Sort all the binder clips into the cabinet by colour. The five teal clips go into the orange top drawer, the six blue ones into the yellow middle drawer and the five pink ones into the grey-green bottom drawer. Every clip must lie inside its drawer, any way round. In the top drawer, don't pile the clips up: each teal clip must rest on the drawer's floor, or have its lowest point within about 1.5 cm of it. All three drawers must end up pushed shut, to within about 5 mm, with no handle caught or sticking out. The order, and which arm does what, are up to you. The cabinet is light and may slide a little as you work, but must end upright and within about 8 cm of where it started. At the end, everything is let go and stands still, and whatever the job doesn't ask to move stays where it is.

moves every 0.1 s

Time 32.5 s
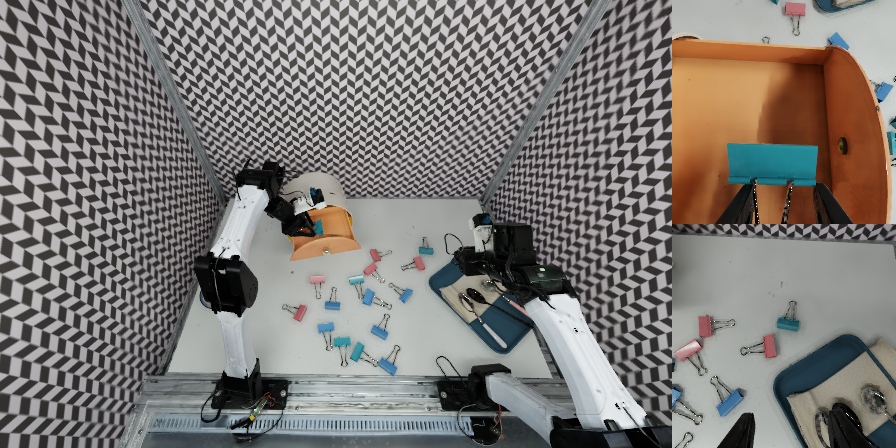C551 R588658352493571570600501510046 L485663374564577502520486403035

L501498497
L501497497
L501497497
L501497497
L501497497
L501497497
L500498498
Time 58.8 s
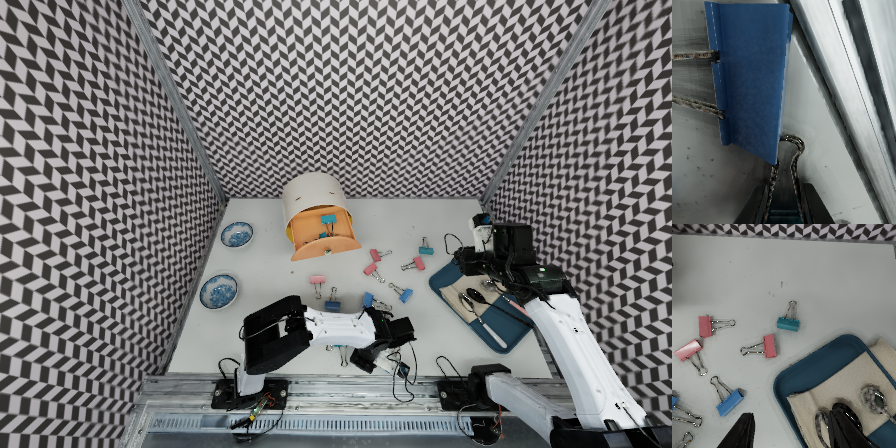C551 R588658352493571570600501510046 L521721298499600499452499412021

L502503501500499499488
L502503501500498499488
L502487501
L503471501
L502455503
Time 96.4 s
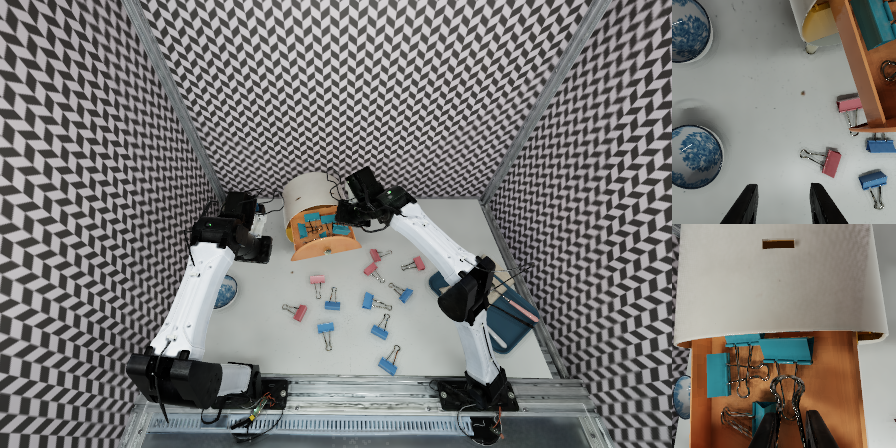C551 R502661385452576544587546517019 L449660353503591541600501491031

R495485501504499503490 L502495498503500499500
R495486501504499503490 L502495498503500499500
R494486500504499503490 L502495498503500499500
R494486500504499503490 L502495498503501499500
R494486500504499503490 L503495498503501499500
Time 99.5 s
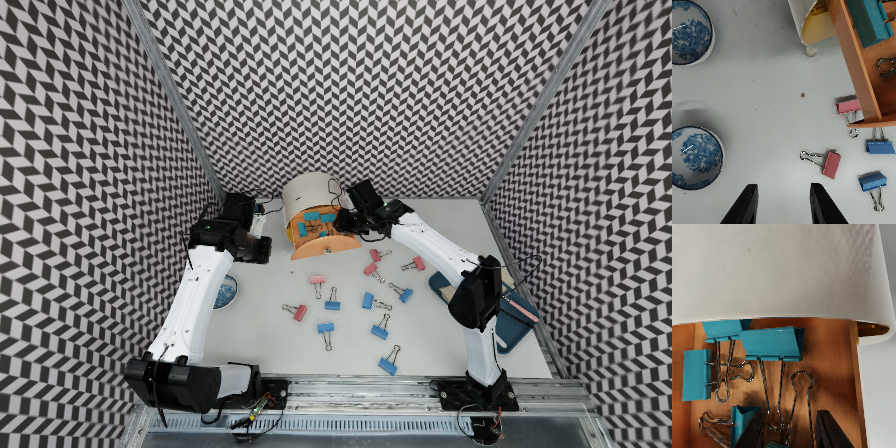C551 R501669385450573546586547518032 L449659353503590543600501491031

R502484501503500503500 L502498500
R502484500503500503500 L502498500
R502484500503500503500 L502499500
R499468501503500503500 L502498500
R496453502503500502500 L501498500
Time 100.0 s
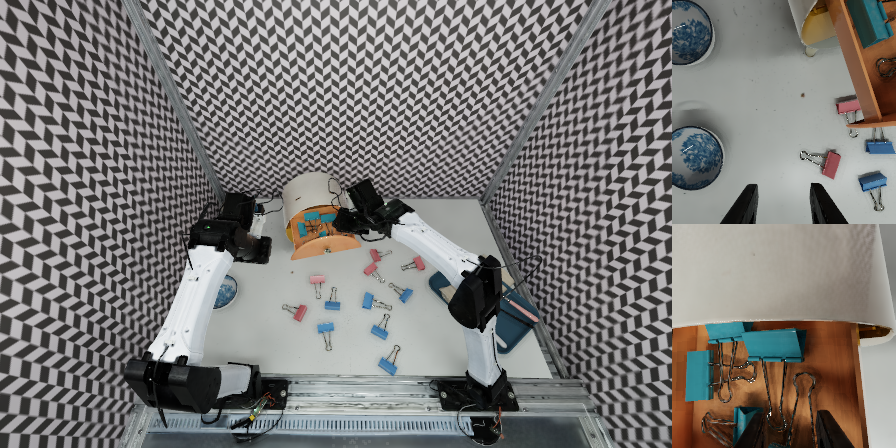C551 R501665385449572548586548518032 L449659353503590543600501491031

R499448490508501499500 L502498500
R505463475511503493500 L502498500
R513493457511504486507 L502499500
R518493454515505485507 L502498500
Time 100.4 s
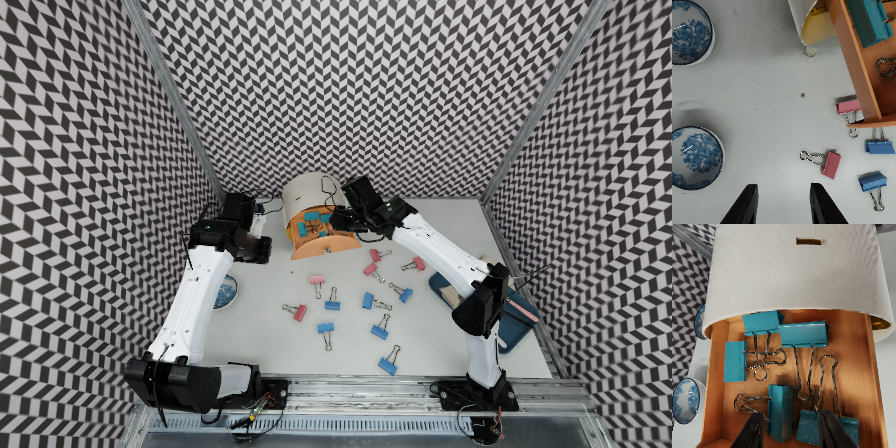C551 R500658377455571553589541521037 L449659353503590543600501491031

R518483470516504490500 L502498500
R516475477521505492500 L502498500
R513479476524506492500 L502499500
R511488480519505492500 L501499500
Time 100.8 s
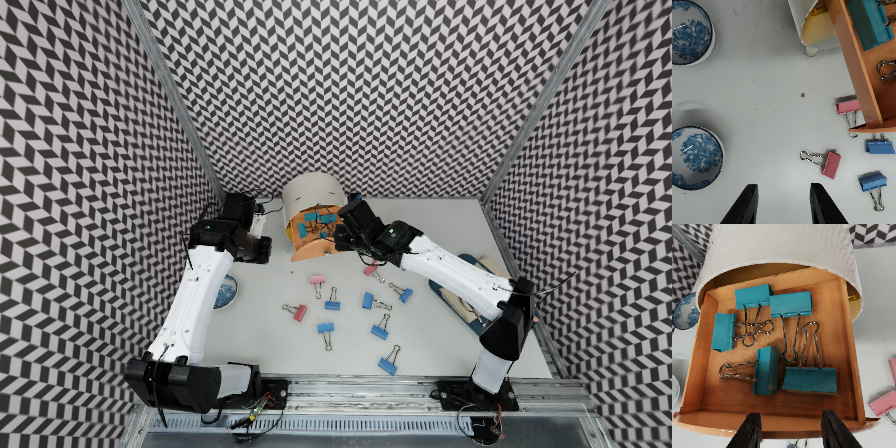C551 R503657366464567565593527525038 L449659353503590543600501491031

R503492477520505492506 L501499500
R500498479521506492505 L501498500
R503500483518506493500 L502498500
R497499483518505494500 L502498500
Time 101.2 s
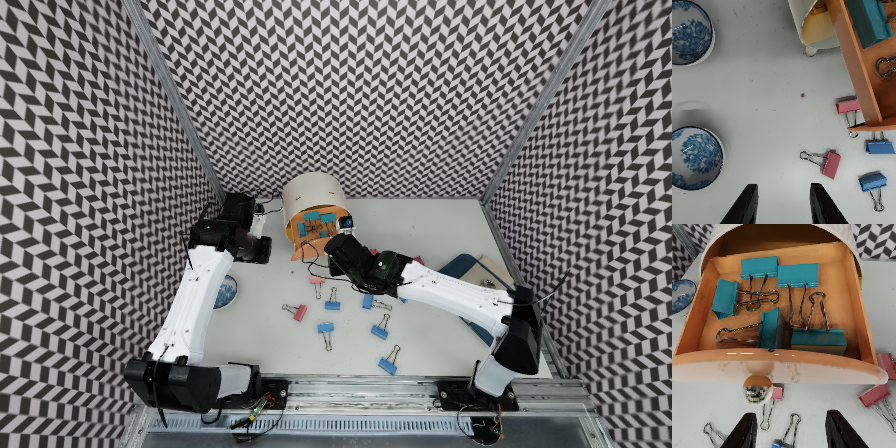C551 R501662357471561573595514527043 L449659353503590543600501491031

R496494489519506497500 L502499500
R496496490518507497500 L502499500
R496498489515506497500 L502499500
R498494495512505499500 L502499500
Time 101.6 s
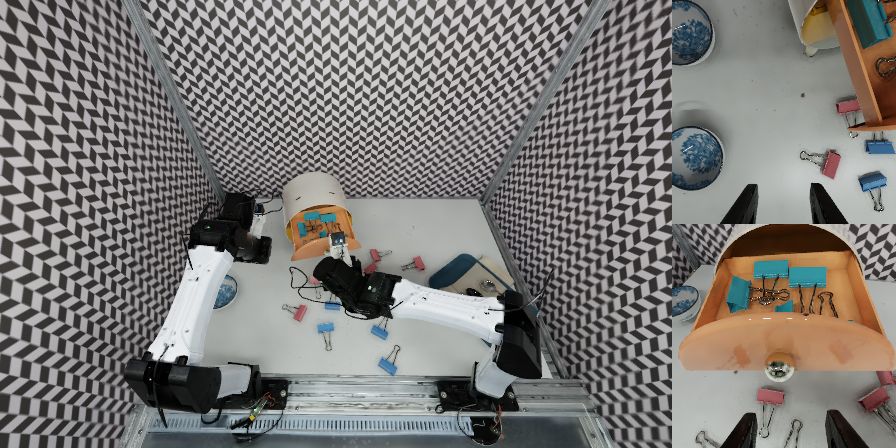C551 R497663351475550583596506526043 L449659353503590543600501491031

R499499505510505498500 L502498500
R500504510507504497500
R498507511506503497500
R498508511505502496500
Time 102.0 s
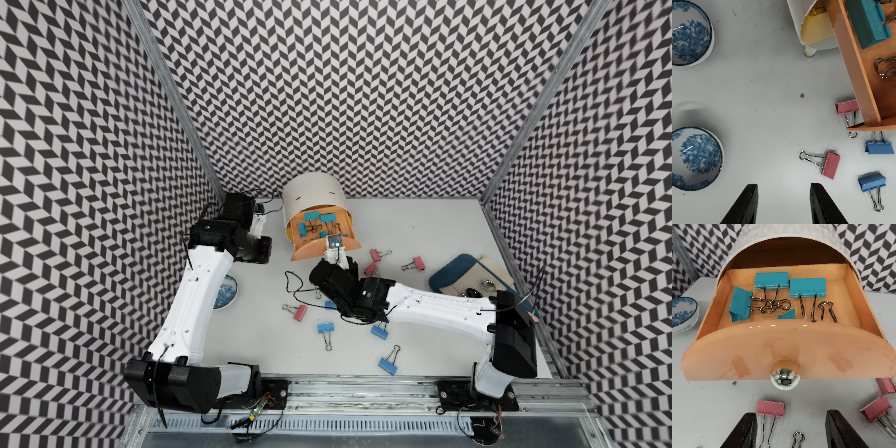C551 R496664352477545586597504524043 L449659353504590543600500491031

R499507510504502496500
R499506511504502497500
R499506510504502497500
R500504509503502497500
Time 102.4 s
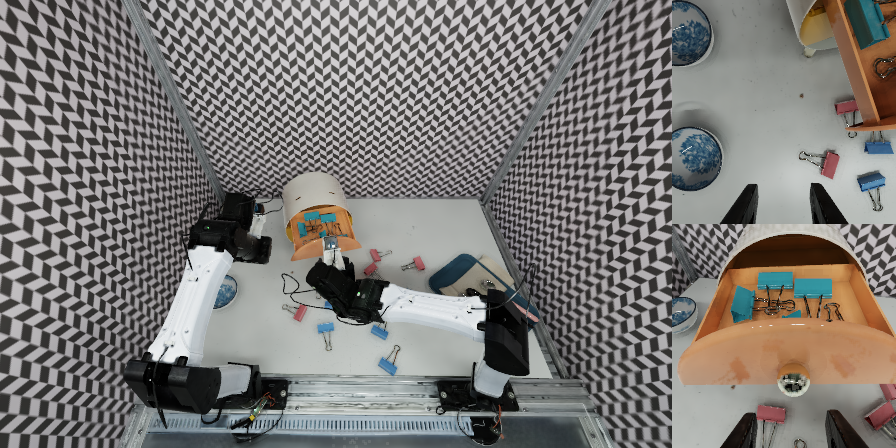C551 R494666353477543587597502524043 L450659353504590543600500491031

R501503507503502497500
R503501506502502498500
R503499506502502498500
R504499505
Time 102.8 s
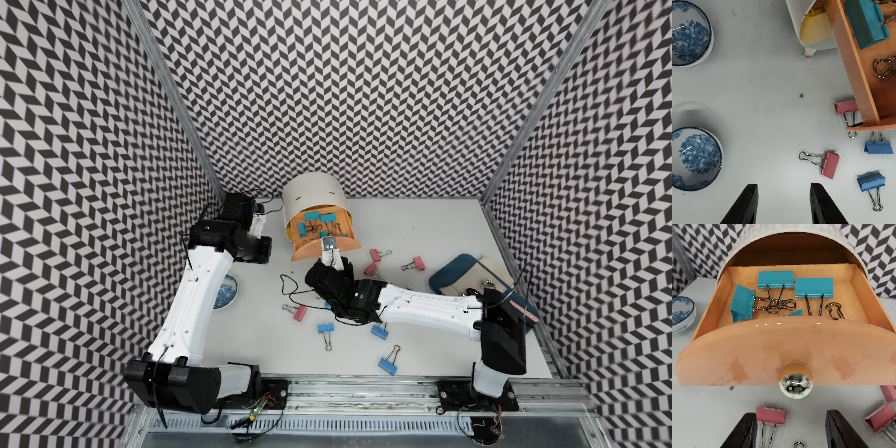C551 R494667354478543588597501524043 L450659353504590543600500491031

R503499505
R503499505
R503499505
R503499505
R503499505
R503499505
R502498504
R501497503
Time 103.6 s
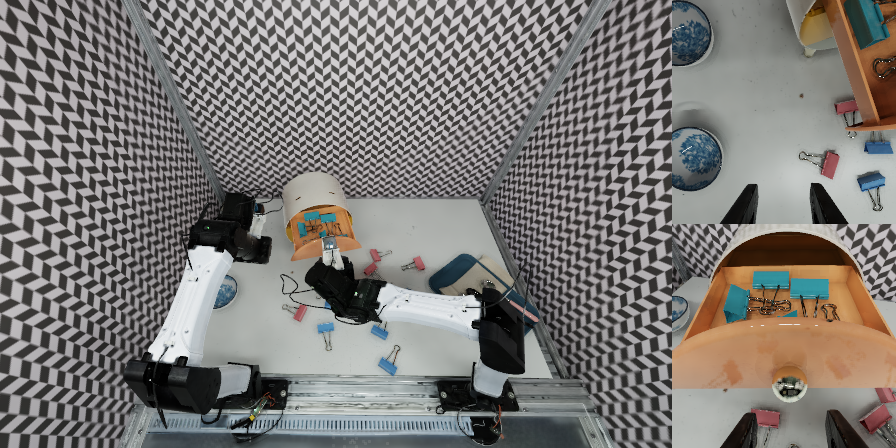C551 R494667354480543588597498523043 L450659353504590543600500491031

R500497501
R500497501
R500497501
R500498501
R500498501
R500498501
R500498501
R500498501
R500498501
R500498501
hold
R500498501
hold
R496499511
R492500521
R489501531
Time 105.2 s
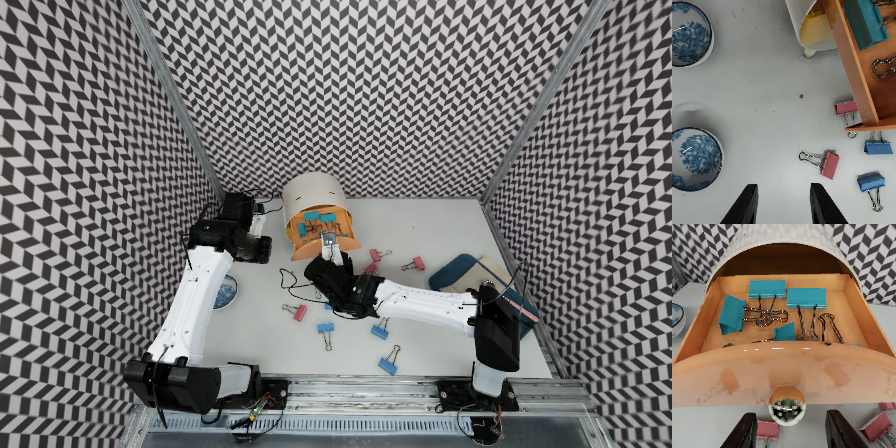C551 R494666359482541589598498520043 L450659353504590543600500491031

R487503535
R485503536499497501500
R484502537499496501500
R485502536498496501500
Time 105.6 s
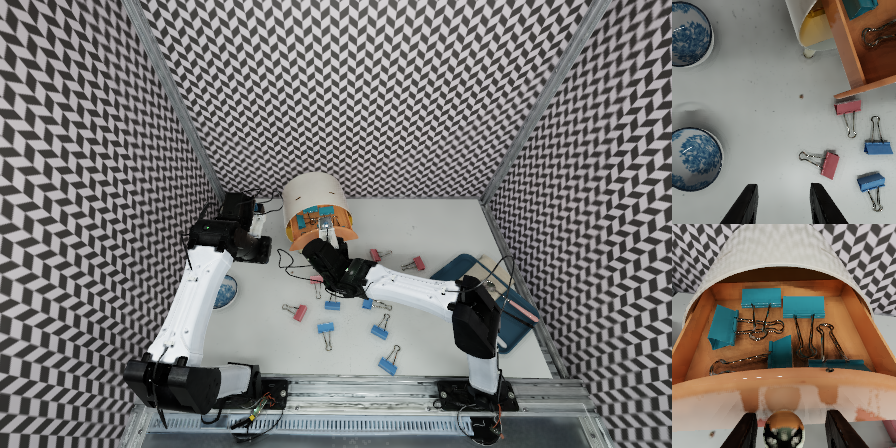C551 R492666371484541590598498519043 L450659353504590543600500491031

R485502535498495501500
R485503533498495500500
R486504531498495500500
R486505530498495499500
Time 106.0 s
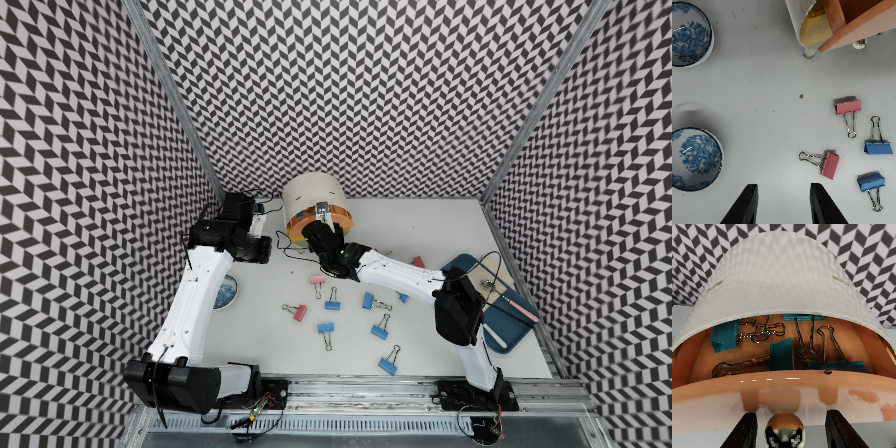C551 R489666384483540590598500519043 L450659353504590543600500491031

R486506530497495499500
R487506526497495499500
R489507521497496499500
R491508514497496498500
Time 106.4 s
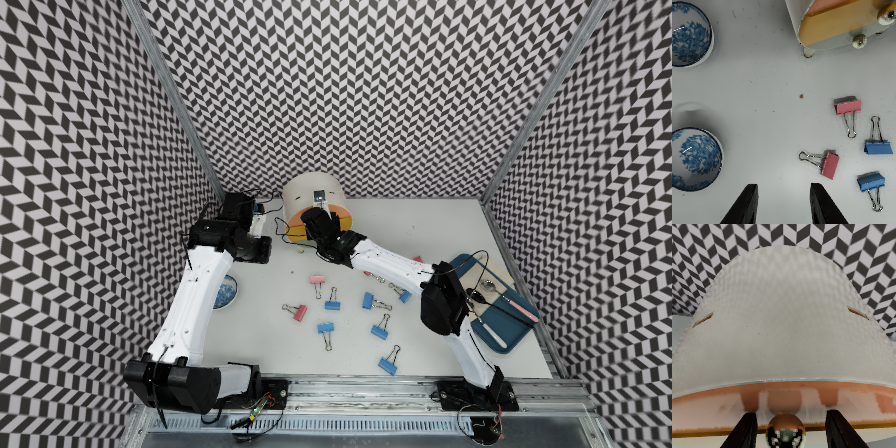C551 R486665394482539590598500519043 L450659353504590543600500491031

R492509510497496498500
R494510509497496499500
R496510508497497499500
R500510492497497499500
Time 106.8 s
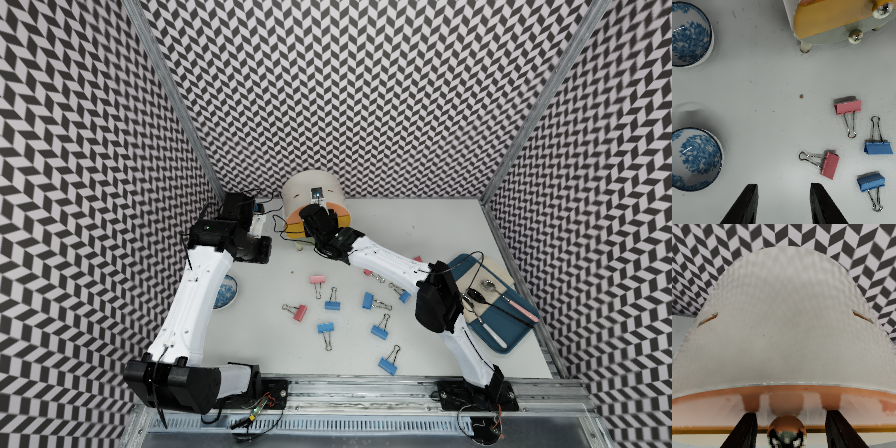C551 R484665397482540590598500520043 L450659353504590543600500491031

R503510476497497499500
R513509464496497499500
R521493458497497501500
R513472466501497506500
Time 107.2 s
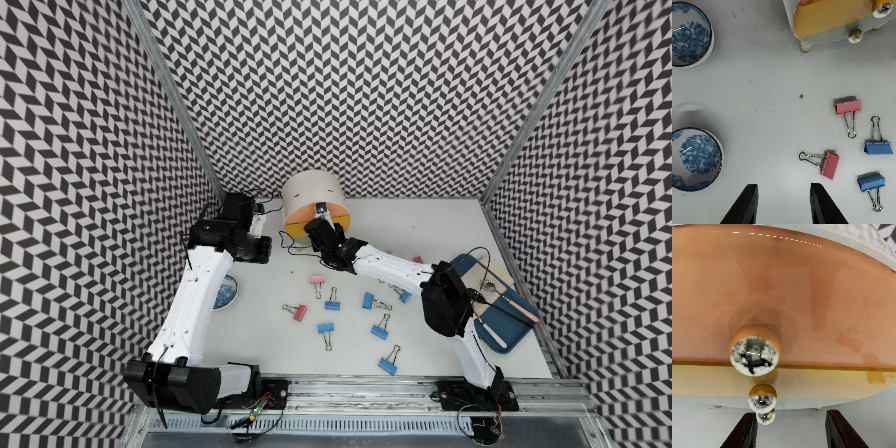C551 R491676389485548586597491522043 L450659353504590543600500491031

R518462474502496508500
R526468481500495507500
R537482480497494504500
R525487485497494503500
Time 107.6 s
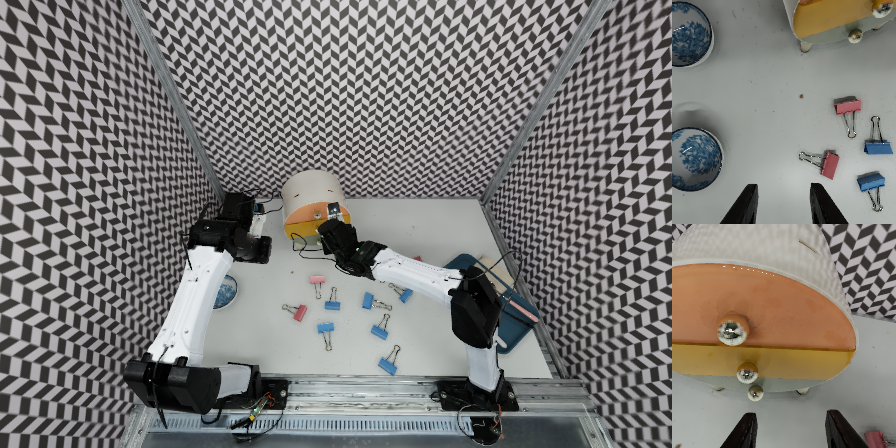C551 R500669383481548586597495524043 L450659353504590543600500491031

R526487486497493503500 L511510499497499500500
R526489483496492502500 L522519498494499500500
R535493478494490500500 L531528497491499501500
R525490483496492501500 L519528498491497501500
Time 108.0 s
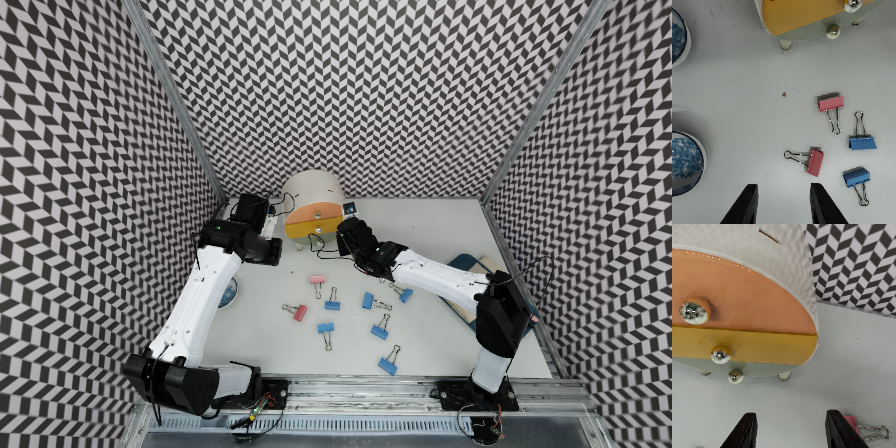C551 R510667380479550584596495527043 L458661352508591541599498486031

R526489482496491501500 L517534499489495503509
R527494480495490500500 L519535499489495503509
R536499476493489498500 L526538499489495504505
R526497480494491499500 L518532499491496503500
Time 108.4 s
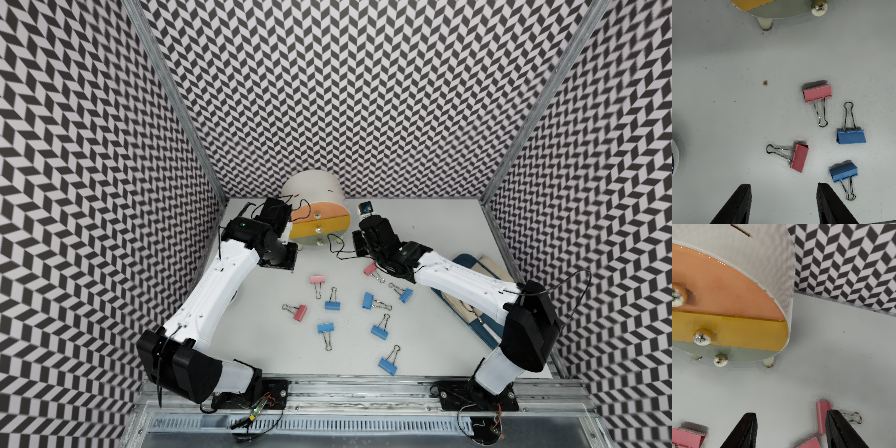C551 R521665377476553581595495531043 L467668351507594532599497487040

R526495480495491500500 L517532500491495503505
R527498477494490500500 L519532500491495504505
R535504473492489498500 L526537499490495504500
R526501479494491499500 L519532499491496504500
